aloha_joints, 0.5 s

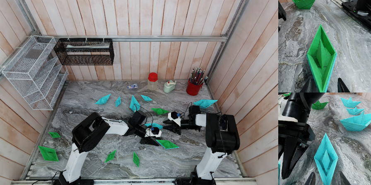R joints -6 104 48 -22 -68 -79, 310 -181 71, 17 92 -34, 98 -18 0, 34. L joints -46 125 69 6 53 43, 223 -131 35, -33 -83 -45, -93 36 1, 34. Camera -141 -28 901, 65 0 -76, -1 -100 -1
[-0.810, 2.180, 1.210, 0.108, 0.933, 0.743, 0.36, -0.103, 1.823, 0.832, -0.387, -1.184, -1.372, 0.36]

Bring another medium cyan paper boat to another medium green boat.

[-0.791, 2.059, 1.238, -0.029, 0.937, 0.750, 0.35, -0.103, 1.823, 0.832, -0.388, -1.184, -1.372, 0.37]
